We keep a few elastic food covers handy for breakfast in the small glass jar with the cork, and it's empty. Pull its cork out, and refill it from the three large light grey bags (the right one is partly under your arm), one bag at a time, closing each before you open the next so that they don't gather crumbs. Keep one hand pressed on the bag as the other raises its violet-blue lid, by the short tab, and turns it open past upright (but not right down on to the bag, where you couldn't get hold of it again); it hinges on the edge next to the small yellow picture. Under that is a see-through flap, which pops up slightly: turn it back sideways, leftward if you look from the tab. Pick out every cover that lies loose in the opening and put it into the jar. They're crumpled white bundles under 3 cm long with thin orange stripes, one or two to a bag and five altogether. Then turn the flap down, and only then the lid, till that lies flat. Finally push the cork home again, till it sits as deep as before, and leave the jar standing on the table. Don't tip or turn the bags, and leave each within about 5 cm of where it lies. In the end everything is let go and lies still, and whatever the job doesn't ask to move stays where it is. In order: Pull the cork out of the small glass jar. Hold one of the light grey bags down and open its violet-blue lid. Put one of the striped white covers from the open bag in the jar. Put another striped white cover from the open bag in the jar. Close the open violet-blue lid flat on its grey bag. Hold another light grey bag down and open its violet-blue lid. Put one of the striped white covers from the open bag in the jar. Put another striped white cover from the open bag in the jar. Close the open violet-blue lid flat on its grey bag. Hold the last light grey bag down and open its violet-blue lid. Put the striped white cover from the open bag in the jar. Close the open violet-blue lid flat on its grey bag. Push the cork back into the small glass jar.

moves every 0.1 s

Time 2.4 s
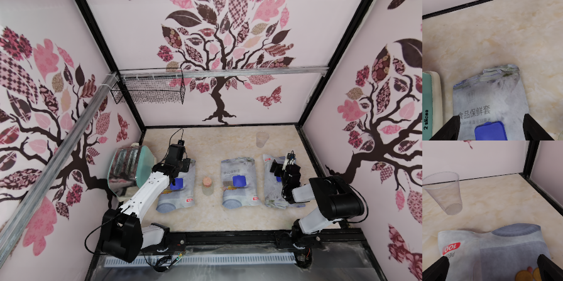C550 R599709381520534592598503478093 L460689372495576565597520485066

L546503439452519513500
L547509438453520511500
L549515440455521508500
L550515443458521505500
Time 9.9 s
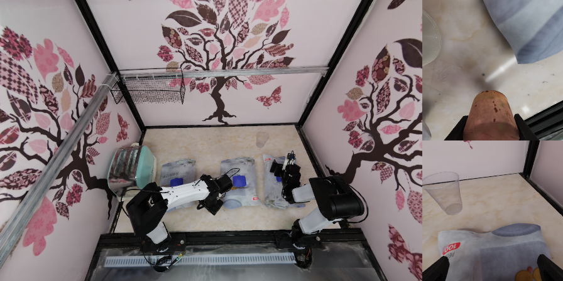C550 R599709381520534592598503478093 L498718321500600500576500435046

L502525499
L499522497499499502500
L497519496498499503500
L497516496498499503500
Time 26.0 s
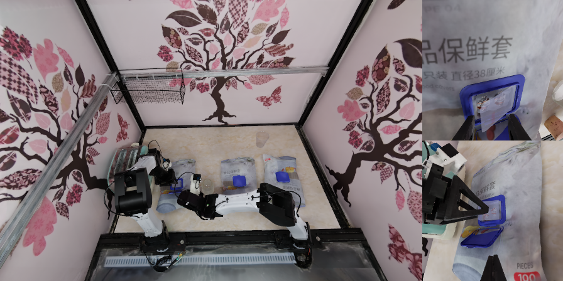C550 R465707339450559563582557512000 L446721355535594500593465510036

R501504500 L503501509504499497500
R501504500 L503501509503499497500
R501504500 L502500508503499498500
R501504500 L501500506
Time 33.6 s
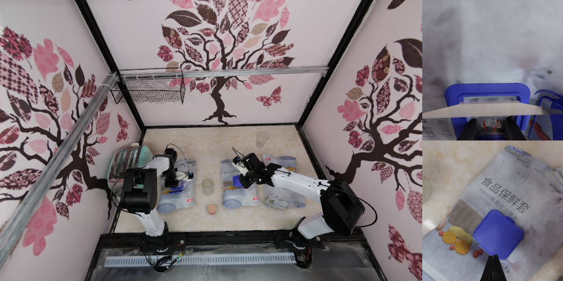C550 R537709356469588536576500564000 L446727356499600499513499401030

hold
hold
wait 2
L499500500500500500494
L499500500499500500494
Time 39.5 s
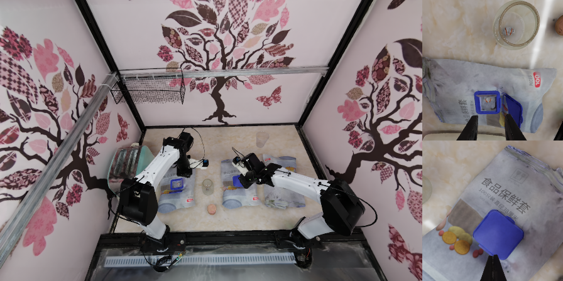C550 R537709356469588536576500564000 L470695356508600503509503400029

L447530518505501490500
L461548514504502490500
L479557504501503492500
L489556502501503493500
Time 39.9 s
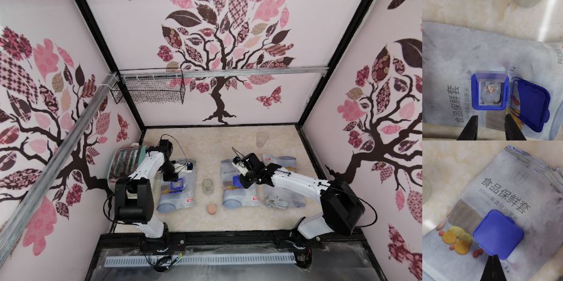C550 R537709356469588536576500564000 L451710357515599503516500401029

L497543504501503494500
L500532504500503495500
L502516507502503496500
L502509506502502497500
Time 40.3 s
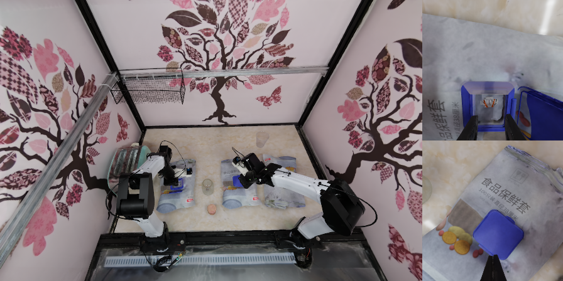C550 R537709356469588536576500564000 L451719357518598503515500401029

L502505503501502498500
L502504501
L501503500
L501503499498502498500
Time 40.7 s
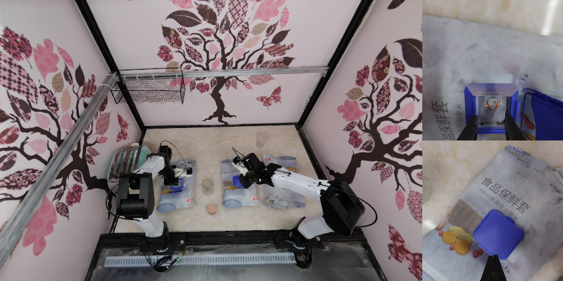C550 R537709356469588536576500564000 L451720357519598504514501401029

L501503499
L501503499
hold
hold
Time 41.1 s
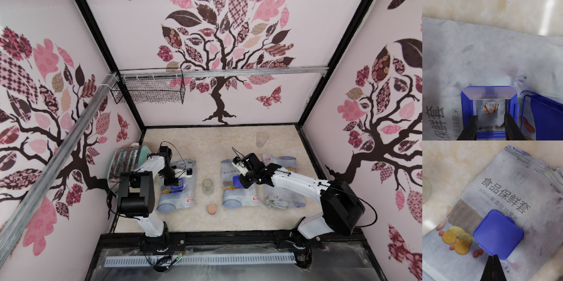C550 R537709356469588536576500564000 L451721357520598502513500401029

hold
hold
L499498501
L500499501
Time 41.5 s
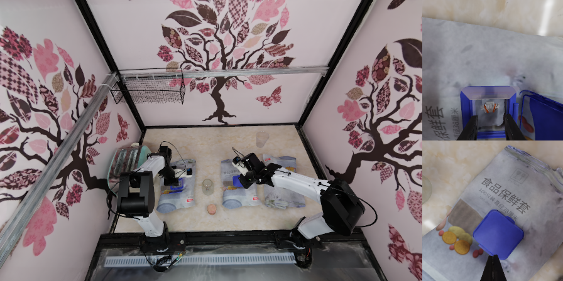C550 R537709356469588536576500564000 L451721357520598502513499401029

L500499501
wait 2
L500504503502500500500
L500508506
L500513505
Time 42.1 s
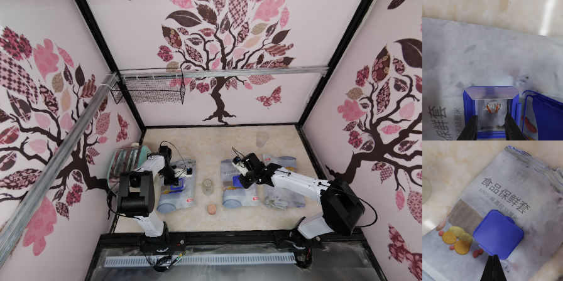C550 R537709356469588536576500564000 L451721358520598502513500401029

L500517502
L500517498
L500517495500500500500
L500515495
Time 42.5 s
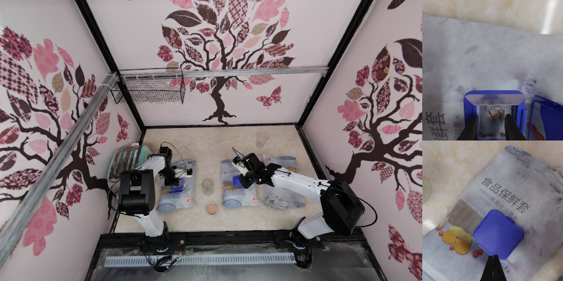C550 R537709356469588536576500564000 L451723358521598503513500401029

L500515494
L500514494
L500514494
L500514494
L500514494
L500514494
L500514494
L500514494
L500514494
L500514494
L500514494
L500514494
L500508492497500501500
L501502490496500501500
L501497492497500501500
L501493496499500501500
L500493497
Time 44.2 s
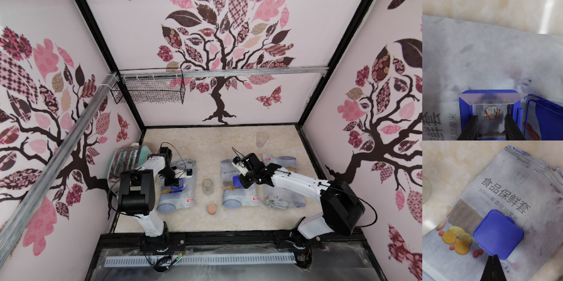C550 R537709356469588536576500564000 L451723357521598501513499401029

L500493500
L500495500
L500495500
L500495500
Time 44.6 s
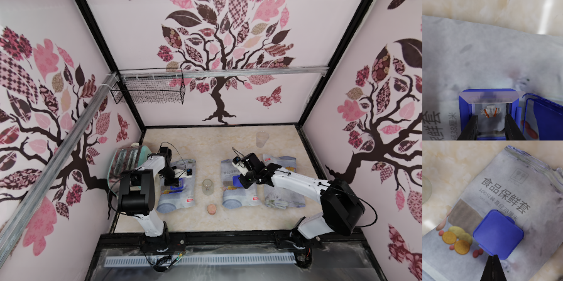C550 R537709356469588536576500564000 L451723357521598501513498401029

L500495501
L500495501
L499497501
hold
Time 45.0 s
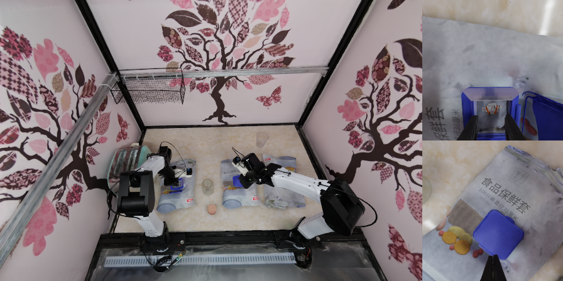C550 R537709356469588536576500564000 L451722357521598502513499401029

hold
hold
hold
hold
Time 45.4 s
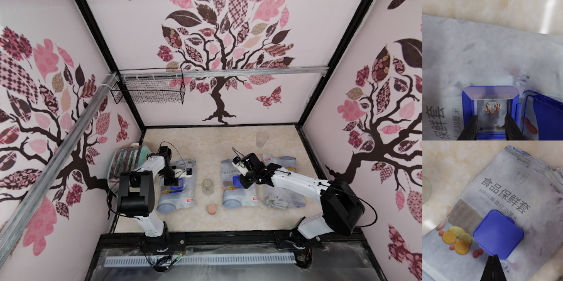C550 R537709356469588536576500564000 L451721357520598502513500401029

hold
L502504501
L503507503502500500500
L503512502
L502516500500500500500
L502517497
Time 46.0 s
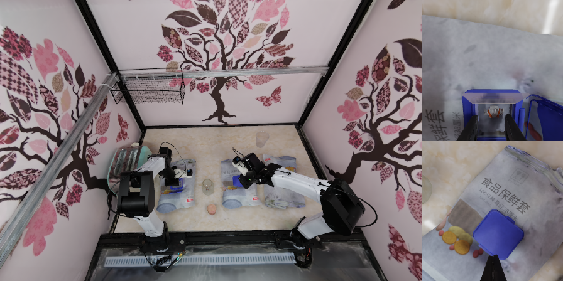C550 R537709356469588536576500564000 L451723358520598504513502401029

L501517497498500500500
L501516496
L501513496497501499500
L501510497
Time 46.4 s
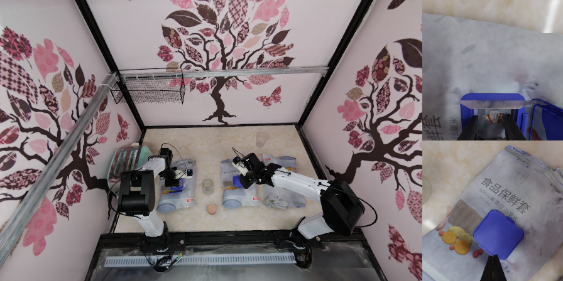C550 R537709356469588536576500564000 L451725358520598504514502401029

L501509497
L502509496
L501509496
L501508497
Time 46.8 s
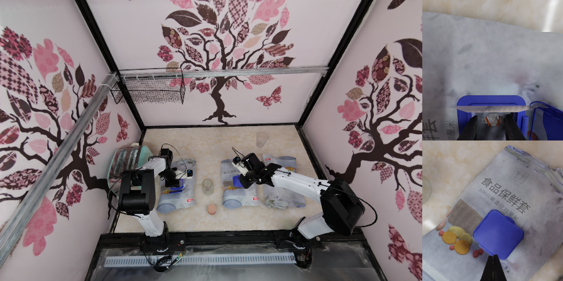C550 R537709356469588536576500564000 L451726357520598503514500401029

L502505498
L501502499
hold
hold
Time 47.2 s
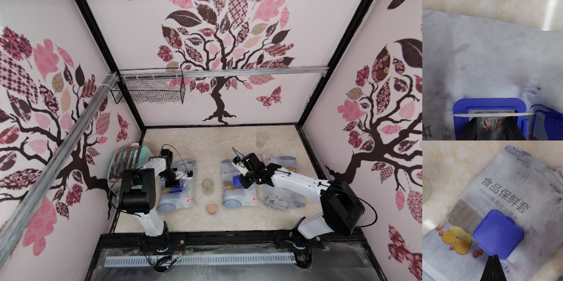C550 R537709356469588536576500564000 L451727357520598502513500401029

hold
hold
hold
L501500499500500500494
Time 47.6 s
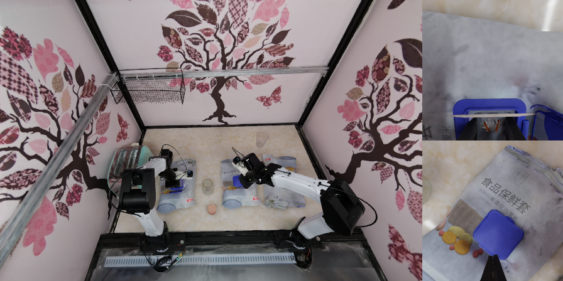C550 R537709356469588536576500564000 L451727357520598503513500401028

L501500499500500500494
L501500498499500500488
L500500497499499500488
L500500497499499500488
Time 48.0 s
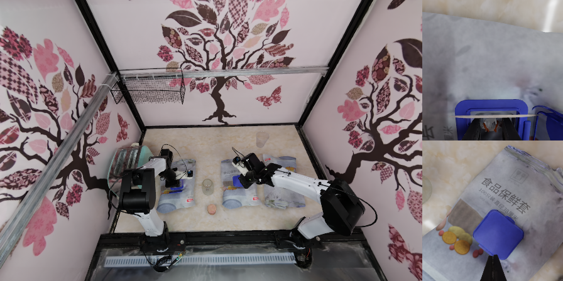C550 R537709356469588536576500564000 L451727358520598503513501401023

L500500498499500500494
L500500498499500500494
L500490492495498501494
L500480487490497501504
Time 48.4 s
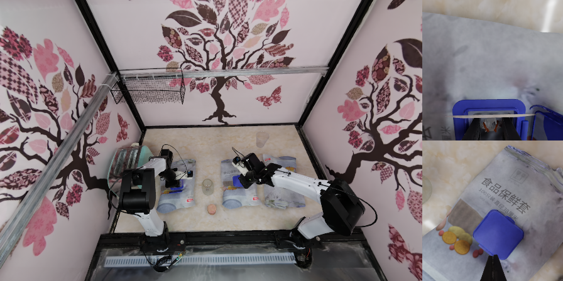C550 R537709356469588536576500564000 L451727356520598501513498401023

L500459487489490503500
L500439493492485505500
L507424502496476508500
L513417507500469510500
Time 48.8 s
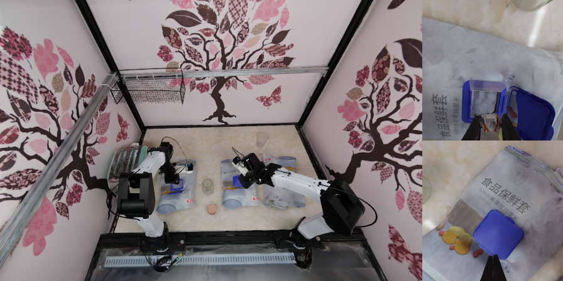C550 R537709356469588536576500564000 L454710356518598497527492404023

L531433502499465512500
L544452494497462512500
L561475488497463511500
L569486490499463511500
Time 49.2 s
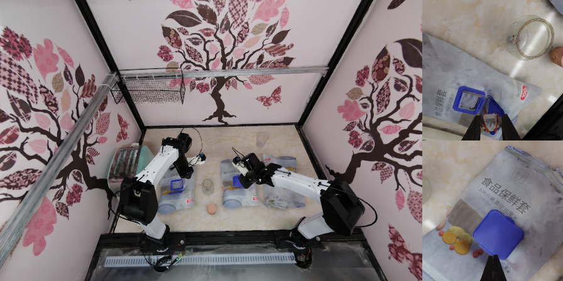C550 R537709356469588536576500564000 L473696353510599498551494414023

L569501495501468510500
L565512500502472508500
L539520503503478507500
L520521507504483506500
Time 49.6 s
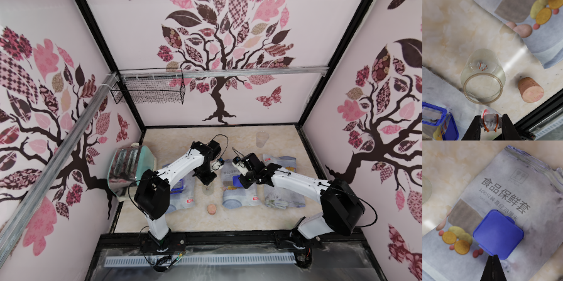C550 R537709356469588536576500564000 L492701347502600494566494425023

L505511513506487504500
L501505514506491503500
L500501514506495502500
L500500513506497501500
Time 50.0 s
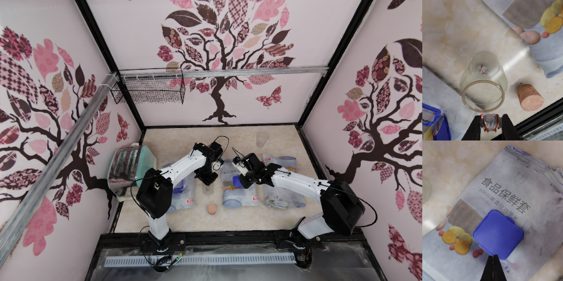C550 R537709356469588536576500564000 L493704347501600494571495430023

L500500513506498501500
L500499512506498501500
L500499510505499501500
L500499507503499501500
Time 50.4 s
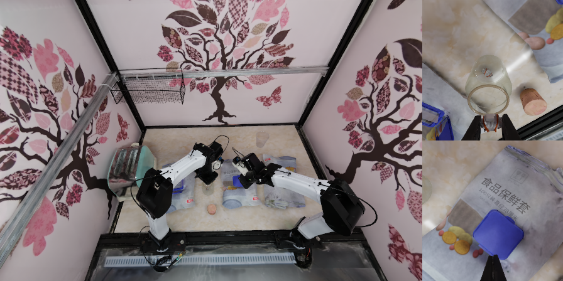C550 R537709356469588536576500564000 L493704349500600498572499431023

L500499505
L501499503
L502498502
L502497502
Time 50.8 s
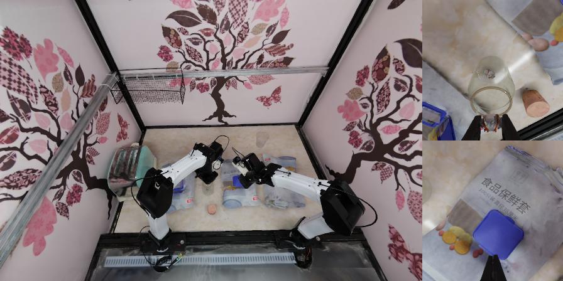C550 R537709356469588536576500564000 L493704350499600499573500431023

L502497501
hold
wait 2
L500505500
L501510500500500499500
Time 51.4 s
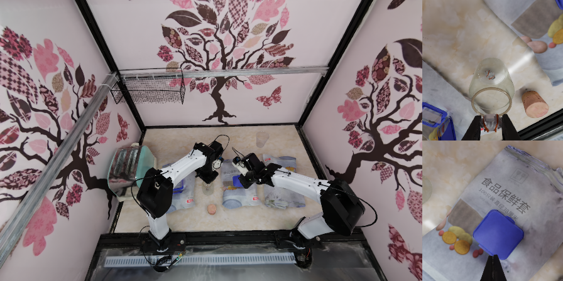C550 R537709356469588536576500564000 L493704350499600499573500431023

L500512499
L499514497499500500500
L498511496
L499508497
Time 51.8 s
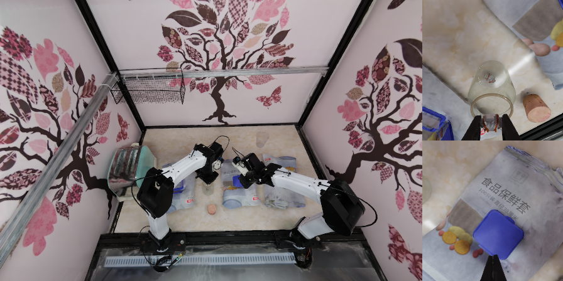C550 R537709356469588536576500564000 L493706351500600500573500431023

L499507497499500501514
L498507496499500501507
L498507496
L497506496
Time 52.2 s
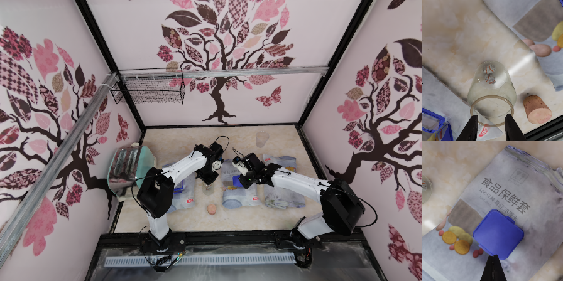C550 R537709356469588536576500564000 L493706351500600500573500431030

L498504497
L499502498
hold
L499489498498499501500
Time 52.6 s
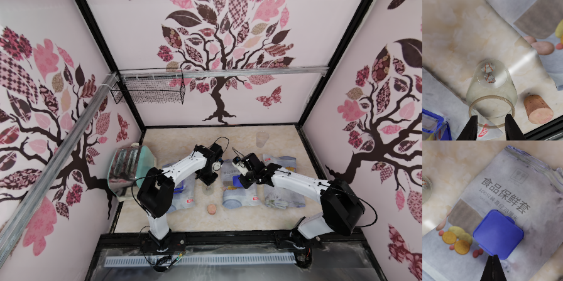C550 R537709356469588536576500564000 L493707350499600499573500432030

L498478497497498502500
L487469507499489500494
L475465516502480499494
L457477526503469498488
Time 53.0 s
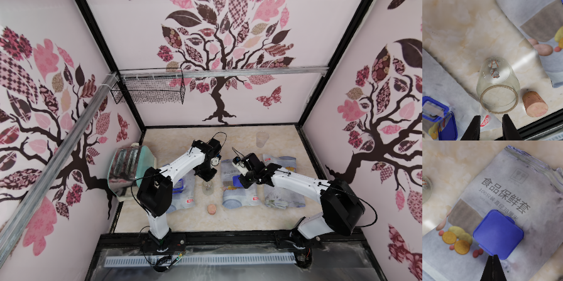C550 R537709356469588536576500564000 L489701353499600499580500440022

L446484533506462496488
L448505528505462497489
L454525519504464498492
L468536509501473499494
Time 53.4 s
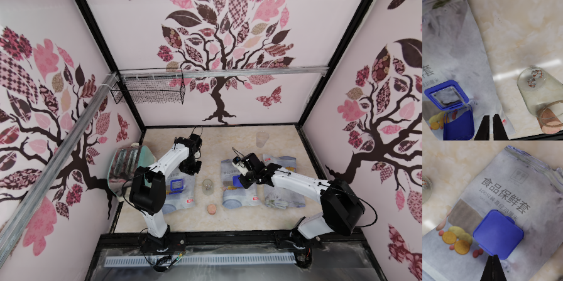C550 R537709356469588536576500564000 L472706360500600499597500475004

L479537507502480499495
L487529507503488499500
L491525504501493499500
L494515504501497500500
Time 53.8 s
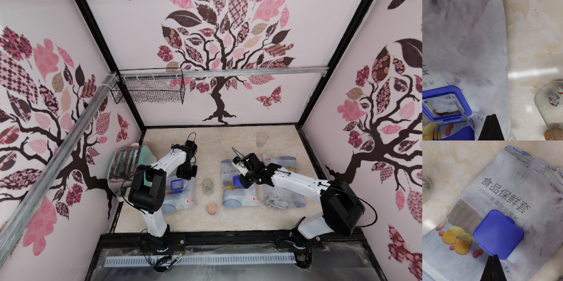C550 R537709356469588536576500564000 L467716359499600498599500488000

L497506505
L499501505502499499504
L498500504
L498500502
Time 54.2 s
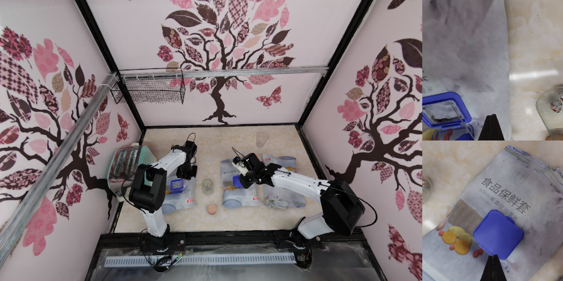C550 R537709356469588536576500564000 L467717360500600499599500488000

L498500501
hold
hold
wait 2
L493500496499501500500
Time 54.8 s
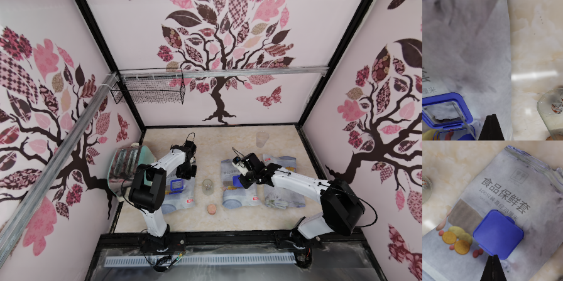C550 R537709356469588536576500564000 L466717360500600499599500489000

L486501493498502501500
L481495495499503500500
L480487499502504499500
L476486500504504499500
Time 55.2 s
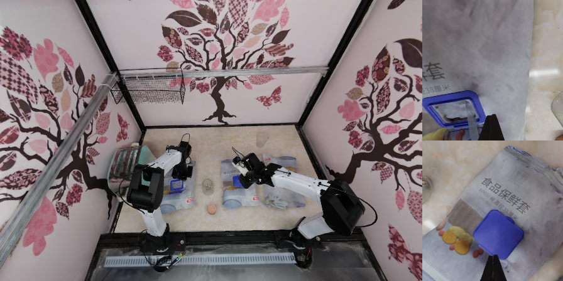C550 R537709356469588536576500564000 L460718359500600497600500490000

L472488499504504499500
L473497498503503500500
L476503500503503500500
L482510498502503500500
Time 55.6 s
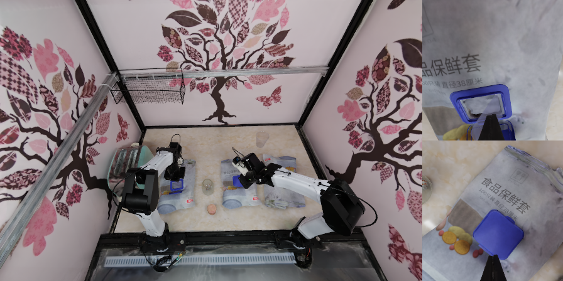C550 R537709356469588536576500564000 L451719358500600498600500492000

L486513498502503500500
L491510495500503500500
L494506492498503500500
L498489489497503501500
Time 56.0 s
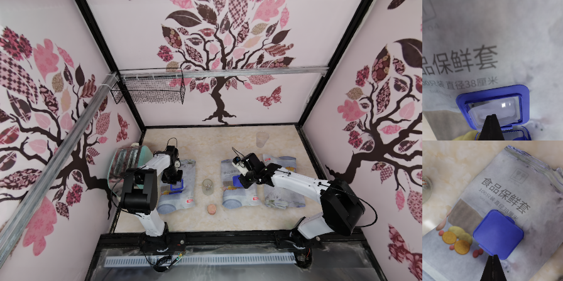C550 R537709356469588536576500564000 L448723355500600496600499492000

L500475485496503501500
L503456485500502500500
L505439489505501500500
L510447475507501500500
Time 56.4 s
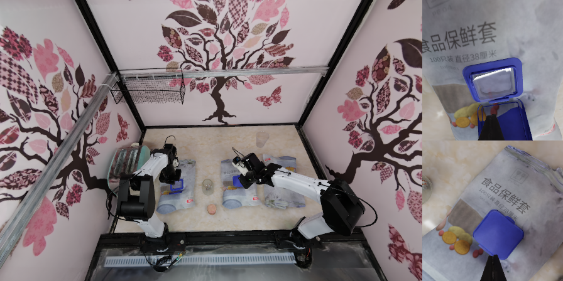C550 R537709356469588536576500564000 L447712352500600497600499492000

L513463456504500500500
L517484446502502500500
L518496449503503500500
L512514466502502500500
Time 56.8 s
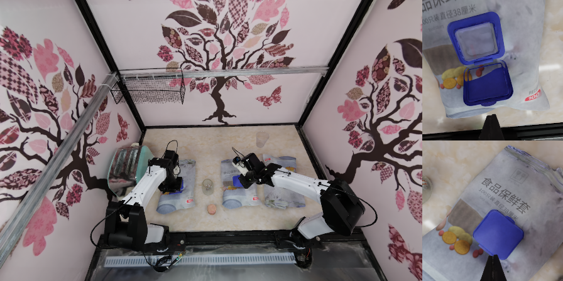C550 R537709356469588536576500564000 L452707337501600502599499489000

L506528479500501500500
L500530495498499501500
L498524506499499501500
L500511512
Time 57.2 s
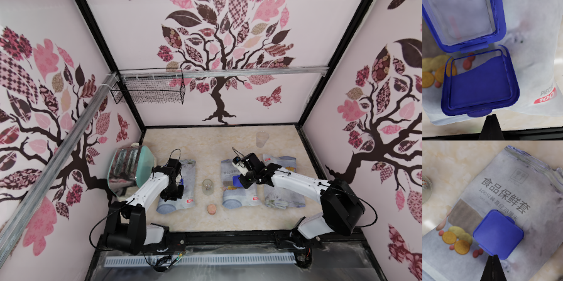C550 R537709356469588536576500564000 L452716332500600497599500489000

L500504510
L500500506
L500499504
L499499503
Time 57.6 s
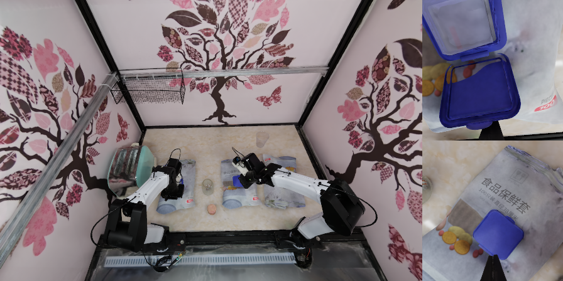C550 R537709356469588536576500564000 L453716333500600498599500489000

L499499503
L499499502
L499499502
hold
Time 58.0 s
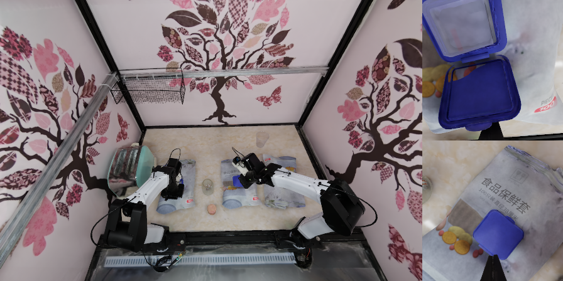C550 R537709356469588536576500564000 L453716334500600499599500489000

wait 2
L499497506
L498495512499501500500
L497491523
L497487531
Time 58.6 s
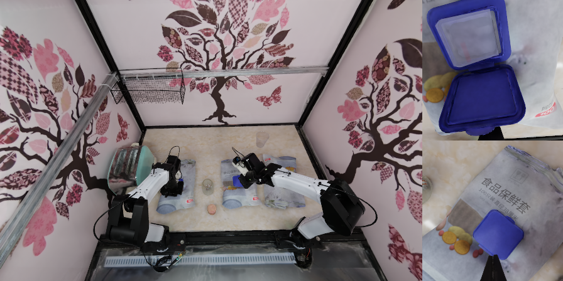C550 R537709356469588536576500564000 L452715338500600499600500490000

L497488535501502500500
L497491535501502500500
L496498532501502500500
L496504531
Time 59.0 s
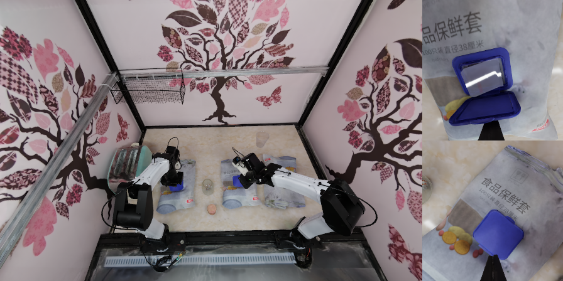C550 R537709356469588536576500564000 L450713350500600500600500491000

L497510528
L498514529
L498516524
L499517521
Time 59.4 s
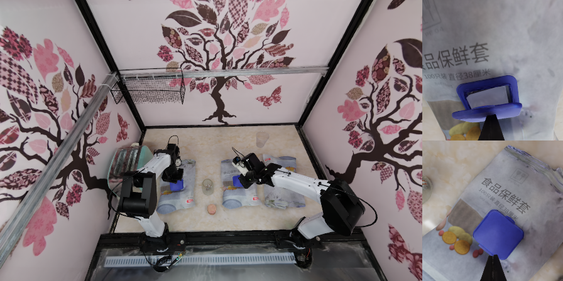C550 R537709356469588536576500564000 L449719356499600499600500490000

L499516516
L500515514501501499500
L500513508
L501512504
